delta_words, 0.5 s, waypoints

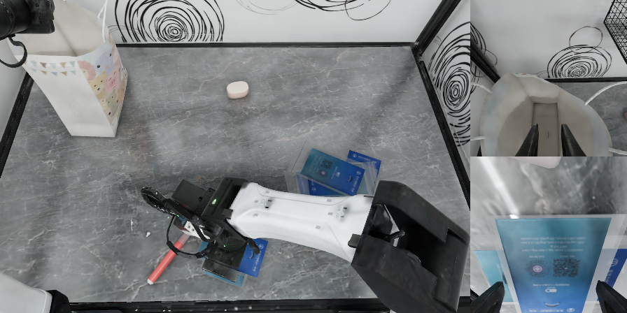R 5 698 154, 3 100 -2, 35 1 94, 91. L -334 389 503, 0 53 85, 100 0 1, 24. Camera 721, 1 88 47, 100 -1 0

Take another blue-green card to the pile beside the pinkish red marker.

R right 38 up 43 away 51 ccw 1 tipleft 1 open 1 L right 36 up 22 near 113 tipaway 2 cw 13 tipleft 2 open 1
